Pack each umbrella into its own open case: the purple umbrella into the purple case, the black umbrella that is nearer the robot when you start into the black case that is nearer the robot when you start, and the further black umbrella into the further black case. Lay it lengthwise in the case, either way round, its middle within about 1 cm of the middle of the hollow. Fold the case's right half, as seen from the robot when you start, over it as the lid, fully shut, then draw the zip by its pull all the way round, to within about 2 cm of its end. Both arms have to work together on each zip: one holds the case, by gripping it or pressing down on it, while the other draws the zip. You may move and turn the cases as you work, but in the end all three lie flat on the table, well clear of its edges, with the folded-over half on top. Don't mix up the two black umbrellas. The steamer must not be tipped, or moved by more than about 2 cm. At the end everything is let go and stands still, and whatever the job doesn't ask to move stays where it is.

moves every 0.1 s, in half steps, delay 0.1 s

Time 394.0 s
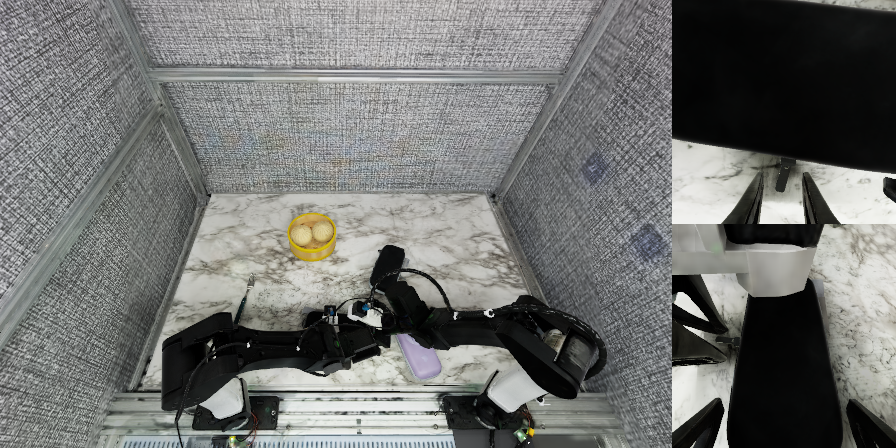C551 R511713328423563510511498599091 L497719311502595530600500495028

L500500503500504500500
L499500506500506500500
L499500506500506500500
L502498503
R501502502499500498469 L504496502500502497471
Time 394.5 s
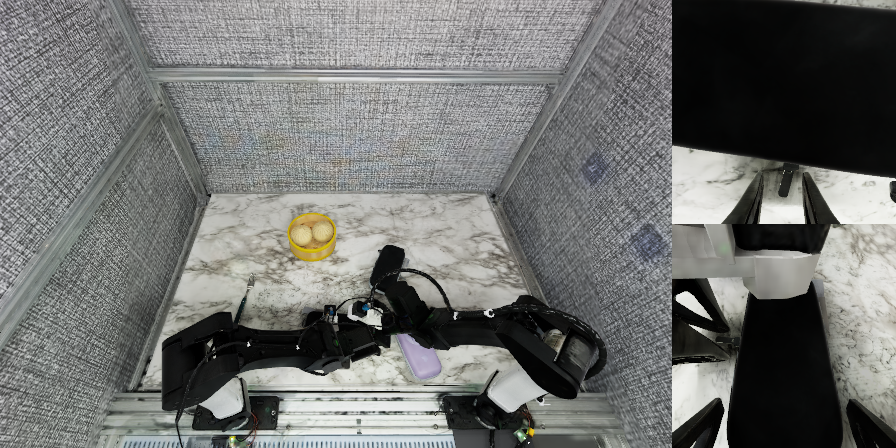C551 R511713328423563510511498599091 L496720312501596529600501493028

R501502502499500498469 L503496500500502497471
R501502502500500500482 L503496500500502497489
R502502499499500498482 L500496503
R500502500500500500482 L498496501
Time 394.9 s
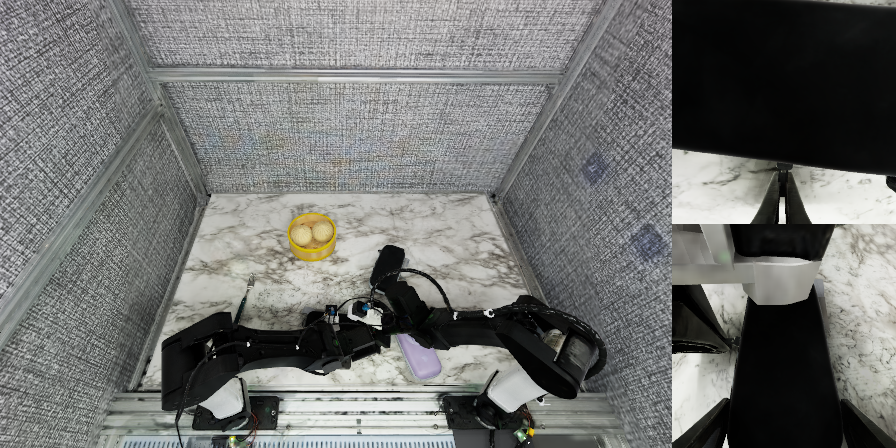C551 R511713328423563510511498599079 L497720312503596529600499492004

L498496501
R504506499 L487496502502510499496
R506508498 L476498505502520499496
R505508496 L463498507502534499496
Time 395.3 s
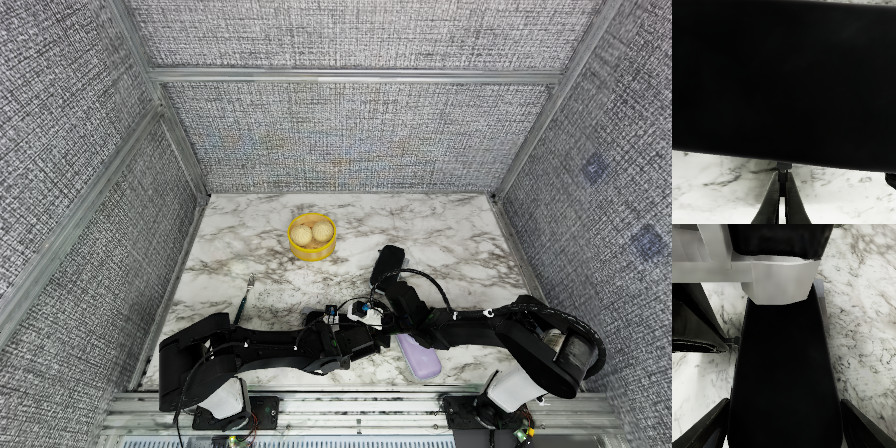C551 R511713328423562510511498599079 L496720312505596529599498489004

R506508495 L455498510501542502497
R506508495 L451498511501550502497
R506508495 L451498511502554503497
R508508494 L460498510502558503497
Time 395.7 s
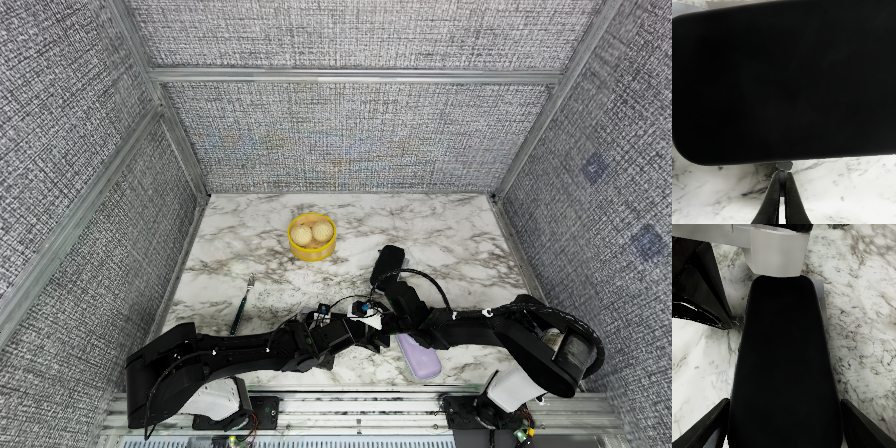C551 R510713328422562510511498599079 L488720312511596527596497471003

R508508494 L469500508502562503497
R506508495 L476500508502564503497
R506508495 L479500508501566502497
R506508495 L483500510501568502497
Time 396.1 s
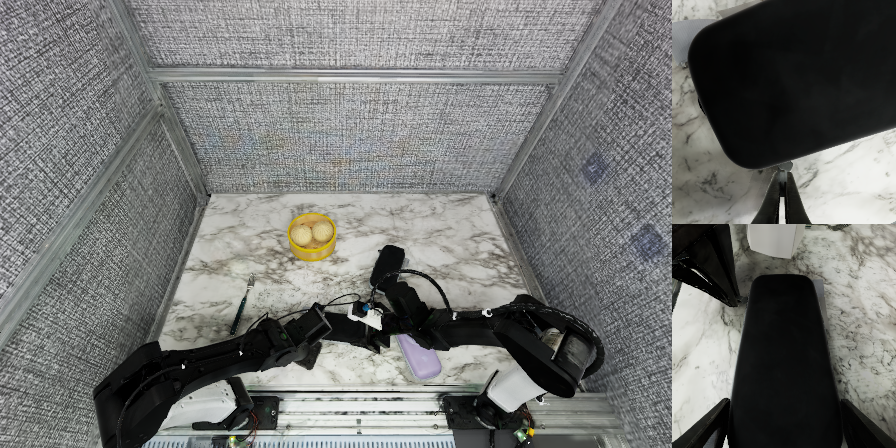C551 R510713328422561510511498599079 L480720314517596523585497448003

R506508495 L484500512501568502497
R506508495 L489500515503568500497
R506508495 L490500517502570499497
R505506496 L494500519502570499497
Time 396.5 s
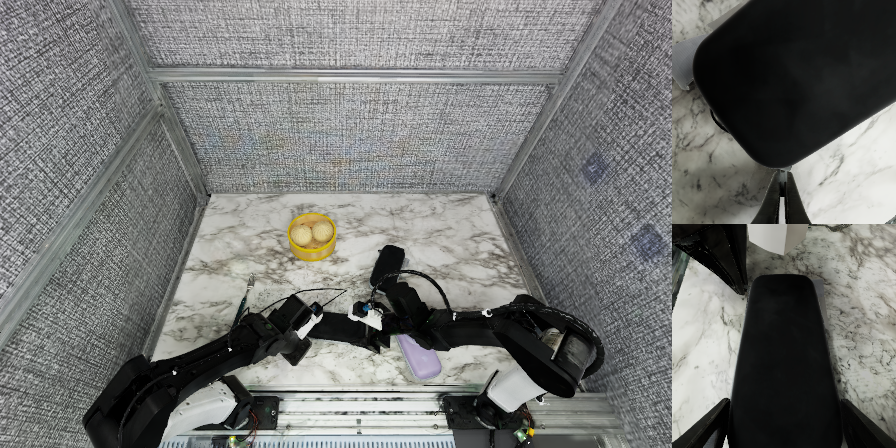C551 R511713328422561510511497599079 L474719316523596517568497427003

R503504498 L495500521502570499497
R503504498 L501498524502572499497
R504504499 L502498526502570499497
R504504499 L506498528502570499497
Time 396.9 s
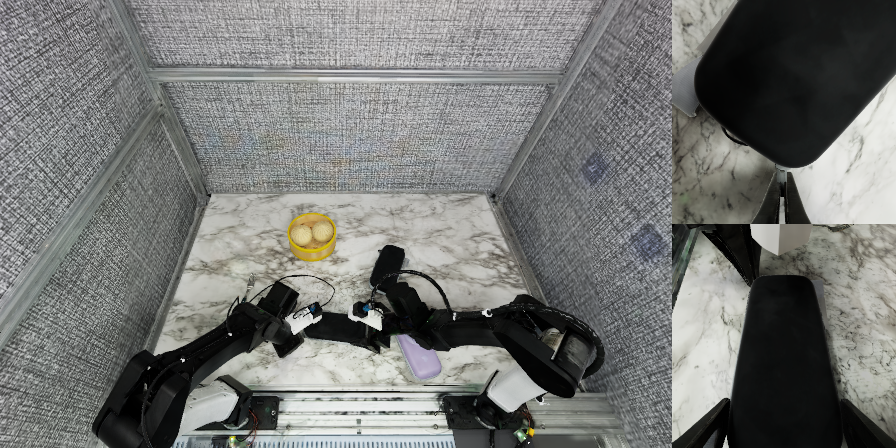C551 R511713328422561510511497599079 L471720320527596510545496411003

R503504498 L509498528502570499497
R503504498 L512496531502570496497
R502504499 L514498532502568496497
R502504499 L516498533502566496497
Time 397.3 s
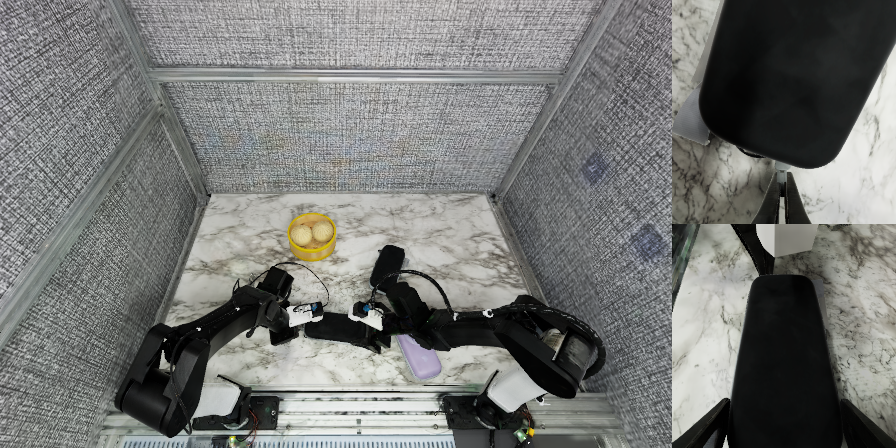C551 R511713328422561510511497599079 L469720326528596500513496401003

R502504499 L516498533502566496497
R502504499 L516498533502566499497
R502504499 L518498534502566499497
R502504499 L520498535502564499497
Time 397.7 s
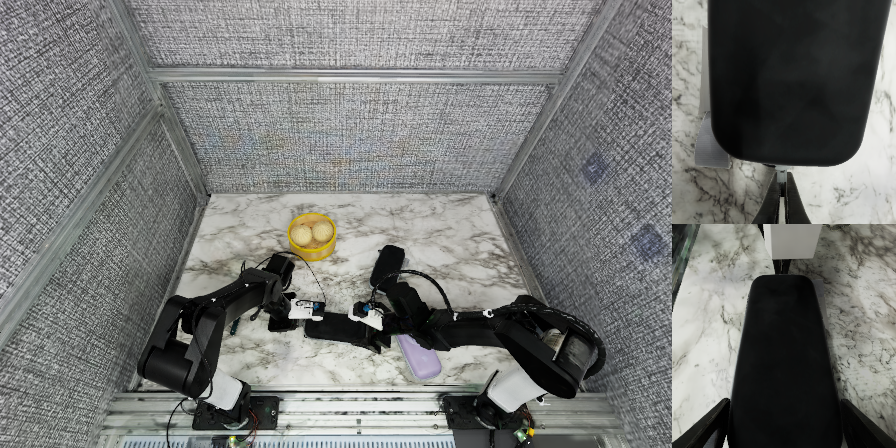C551 R511713328422562510511497599079 L469720332526596493488496401003

L522498536502562499497
R503504500 L524498537503562500497
R502504499 L527498537503562500497
L532498536504562502497
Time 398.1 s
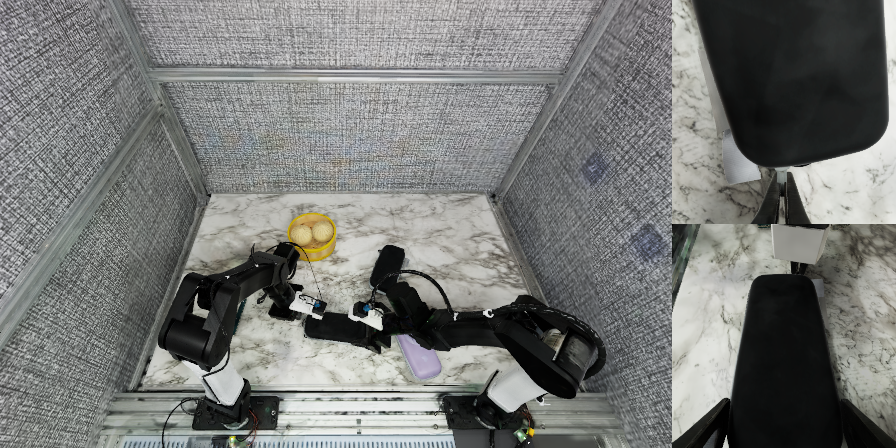C551 R511713328422562510511497599079 L470720339522596485458495410003

L534498532504560502497
L528498521503546500497
L529498516503540500497
L528500514503536500497
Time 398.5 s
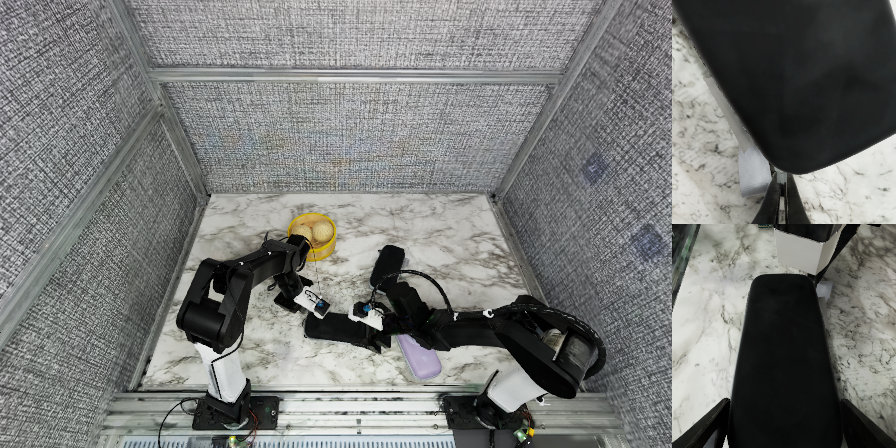C551 R511713328422561510510496599079 L473720343516597482437496422003

R501504502 L532500516503536500497
R501504502 L528502514502530499497
R501504502 L528502511502522499497
R500504500 L528502511503518500497
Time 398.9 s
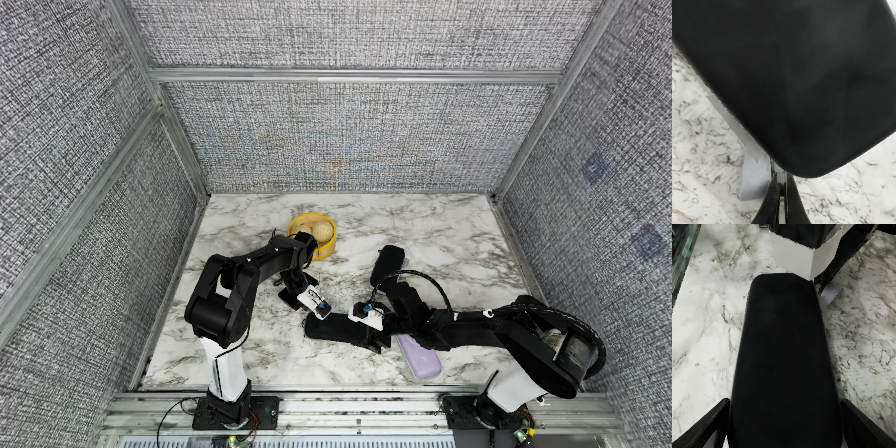C551 R511713328422561510510496599079 L475720345513597481428496431003

L531502512503514500497
R501504502 L531502512501512502497
R501504502 L526502508500508500497
R501504502 L522502506499506498497
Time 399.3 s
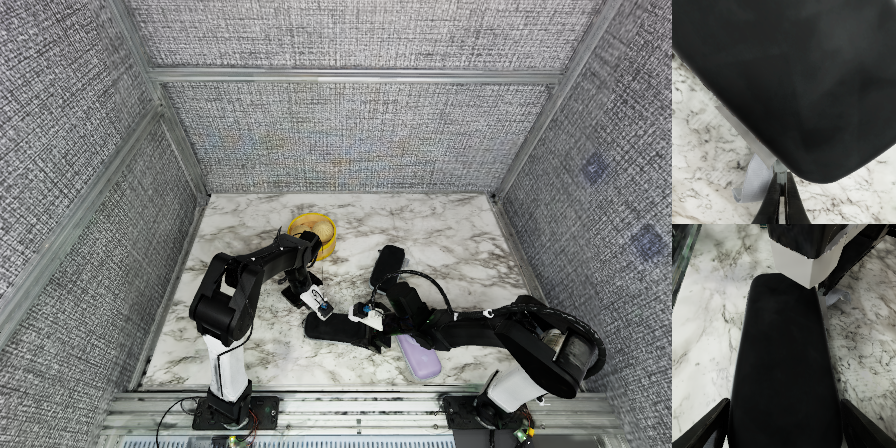C551 R511713328422561510510496599079 L477719346510598482424496435003

R501504502 L518504504
R501504502 L518504504
R501504502 L516504505
R501504502 L516504505
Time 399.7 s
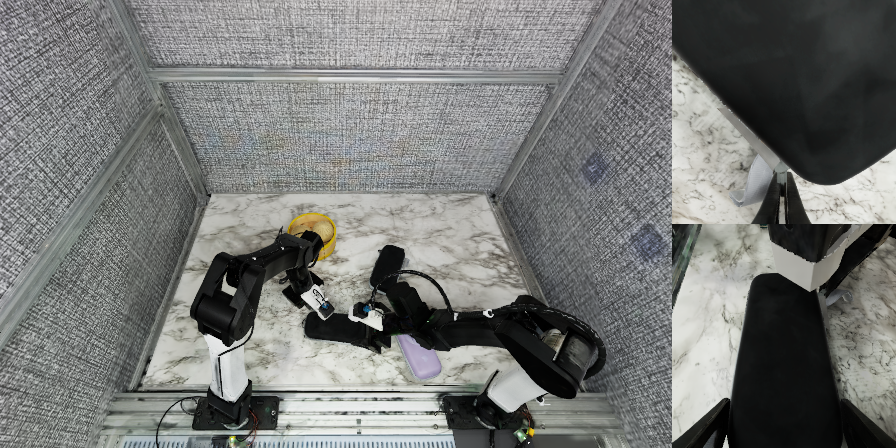C551 R511713328422561510510496599079 L477719347510598482424496435003

L515502504
L514502502
L513500501
L513500501
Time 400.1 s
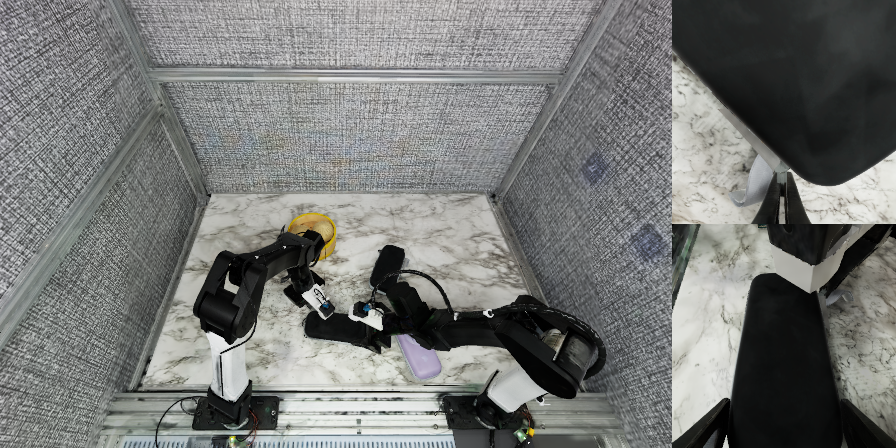C551 R511713328422562510511497599079 L477720347509598481423495436003

L513500501
L513500501
L510500500
L510500500
L509500498
L510500497
L508500497
L508500497
L508500497
L508500497
L508500497
L508498497
L508498497
R500502500 L504500499
R501500502500502500490 L500500500
L500500500499500496514
L502500499499500496512
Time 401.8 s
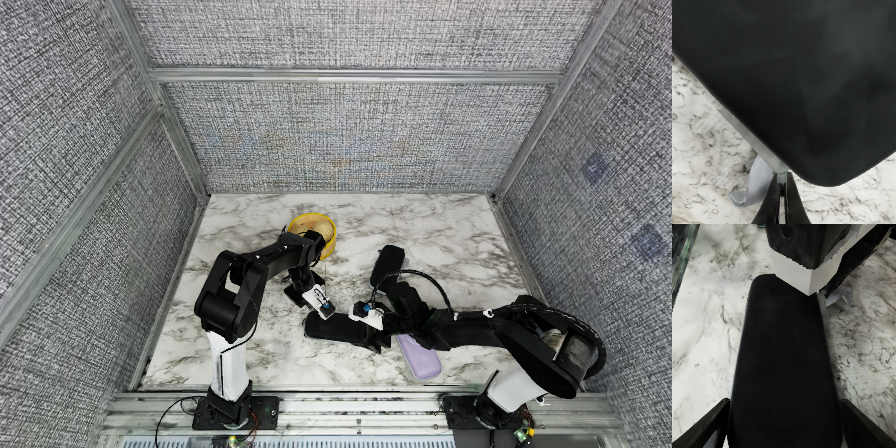C551 R511713328422562510511497599079 L478720347508598481423495437004

L500500500499500496509
L489502498
L488500497
L488500497
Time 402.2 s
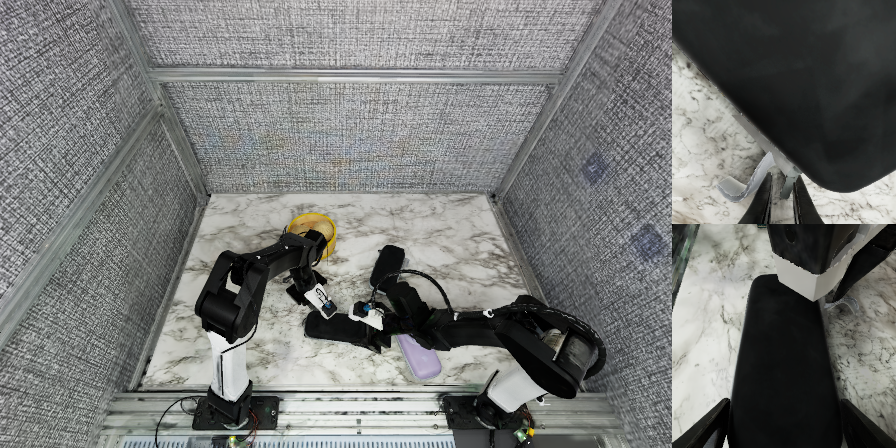C551 R511713328422562510511497599079 L480720348511598483422498437015

L482472503
L479442505
L480438507
L460428507498492501500
L438426501496486501500
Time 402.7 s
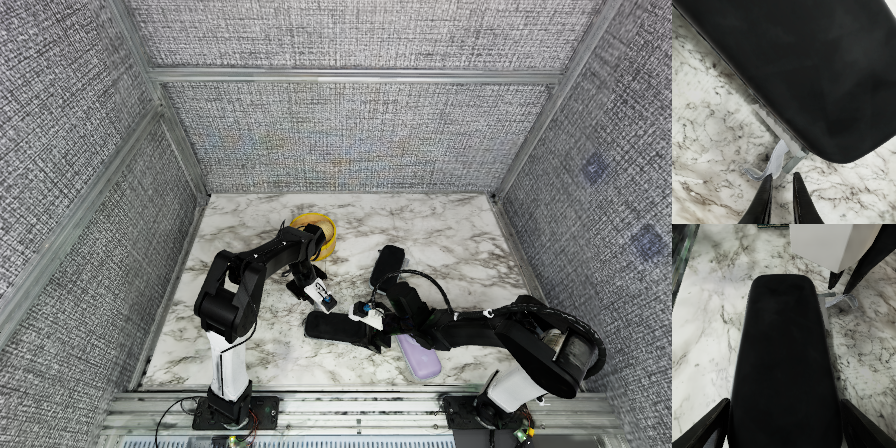C551 R511713328422562510511497599079 L480715350514597482422500437015

L426422497494482499500
R500480500 L426428490495474494500
R500460500 L430438479493470490500
R496440505 L441456467489464485540
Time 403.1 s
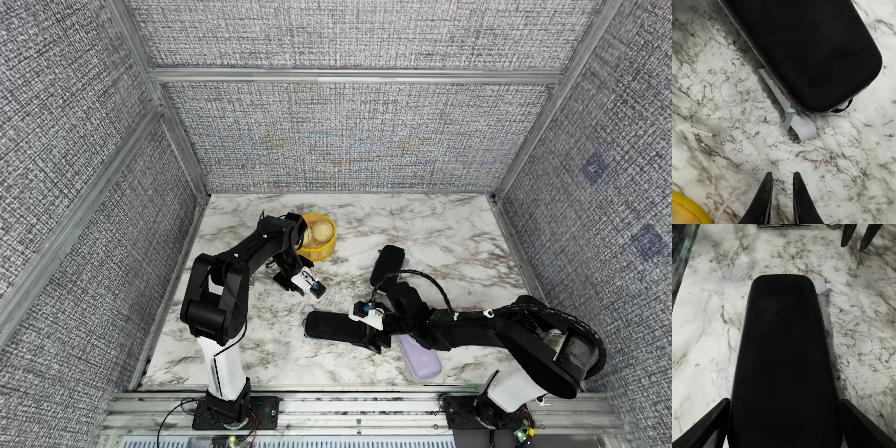C551 R512713328422562511512498599079 L473707353523596484430504428015

R489420513 L448472456487460485540
R467422546506496508490 L458484454485460483540
R451428575509492513490 L465486459488460484539
R445432580514492519490 L473486473493466488530
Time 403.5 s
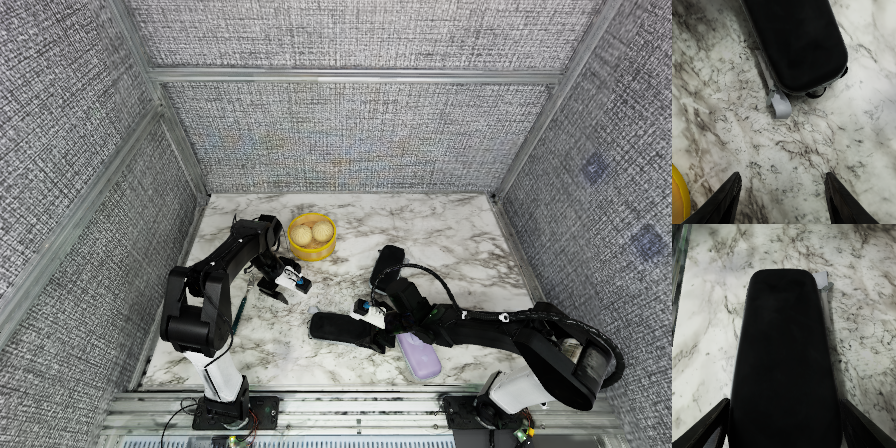C551 R514712328429570507514504599079 L466703348537592484446507416071

R439434589518490521490 L473488477493466488512
R435430590519486523490 L473490477495464486500
R434428586521486525490 L473492477495468489500
R433426594522486526490 L472490476495466489500
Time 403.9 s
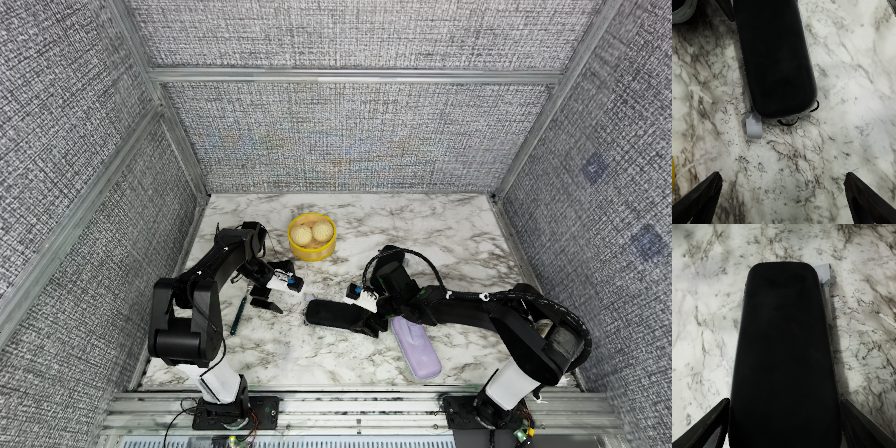C551 R510712340431572506514506599079 L463702344549586489464509407091

R433428594522484526490 L475488479495466486500
R434428586522484526490 L476492478495470489500
R433428591522484526490 L473492477493468488500
R433428591520484527490 L475494476492466486500
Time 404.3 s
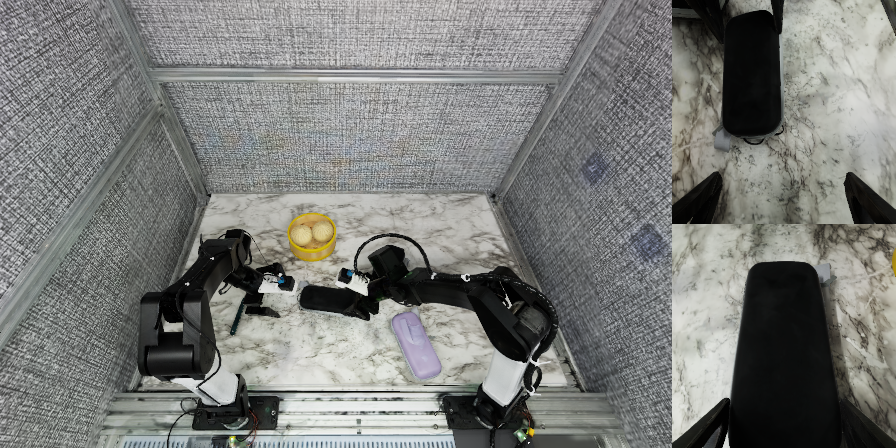C551 R505712350430572504512506599079 L461701342558582496479510403091

R436428585520484527490 L475496476492468489500
R436428589522484526490 L475494476492466489500
R438430585521484525490 L476492478493468488500
R439430582521484525490 L478494477493470488500
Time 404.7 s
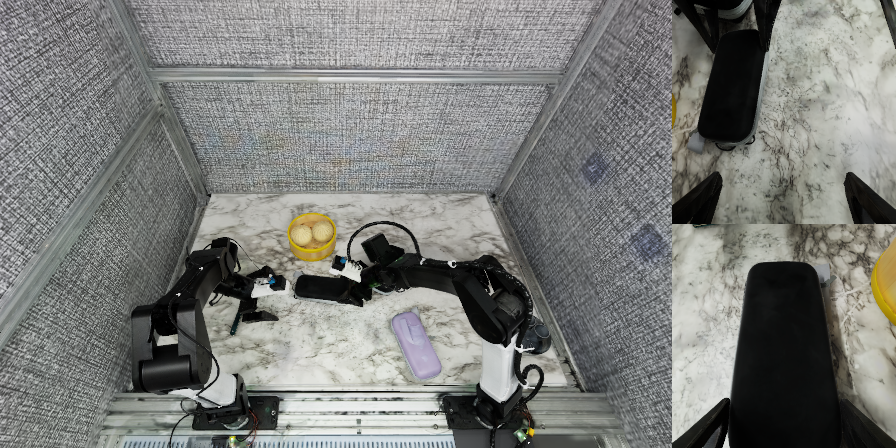C551 R500712360430571502510506599079 L459700339565576504496508400091

R447446566522486526490 L478496477492470489500
R457458549519486526490 L482496479492472489500
R461468538519488526490 L482498479493474490500
R461474538519488523490 L483498480494476492500
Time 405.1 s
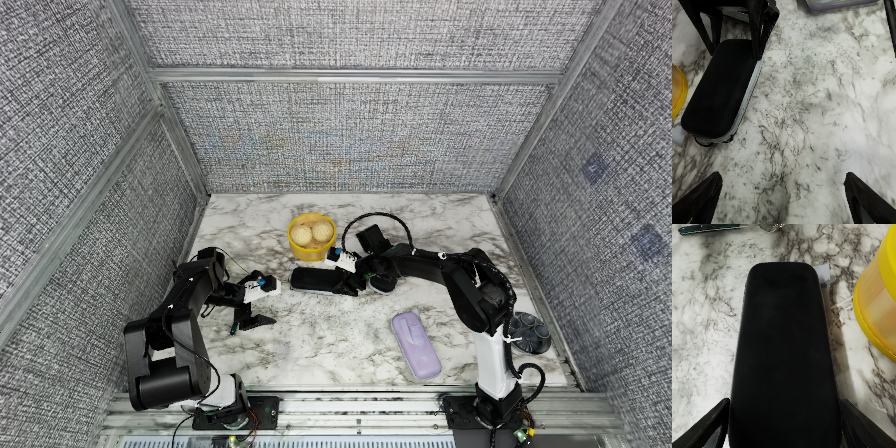C551 R497713366428570502508506600079 L457700337570571511509506401091

R466474532518490521490 L488500484495484496500
R470480530516492518490 L488500484493484498500
R475486526515494517490 L487500482493484498500
R477492522513494515490 L483502480492482496500
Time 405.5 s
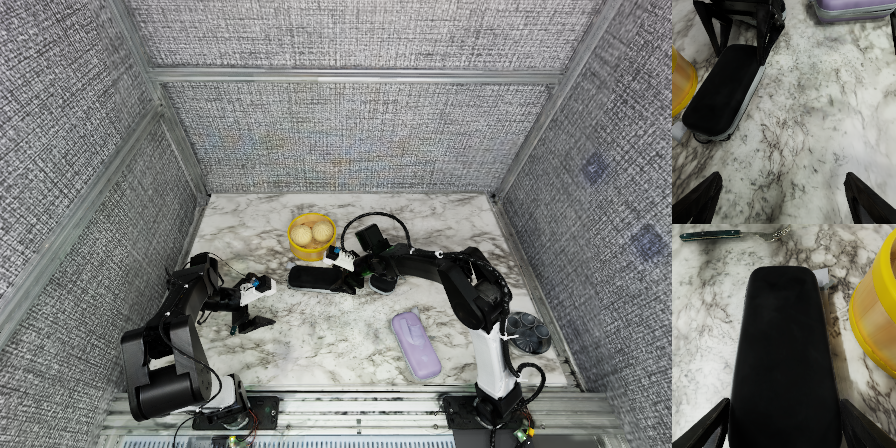C551 R496713367426567502506503600079 L456699336572568516517505402091

R478498521512494513490 L485502479492480496500
R481504519511494512490 L485502479491480494500
R483504517510494510490 L487504479492484496500
R486504515509496508490 L491504484494490499500
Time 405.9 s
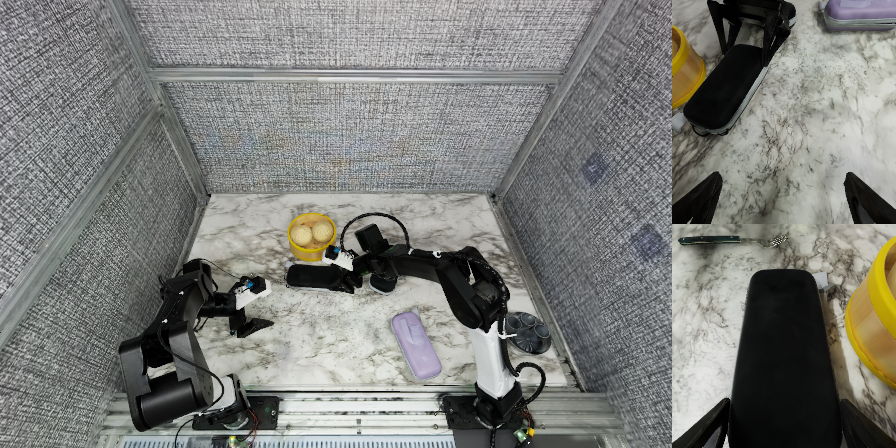C551 R494713369424565503505501600079 L454699334573565521525503403091

R488502514508496507490 L497504485494494502500
R489502513508496507490 L497504485494496502500
R489502513508496507490 L495506486495496504500
R489502513508496507490 L495506486495496504500
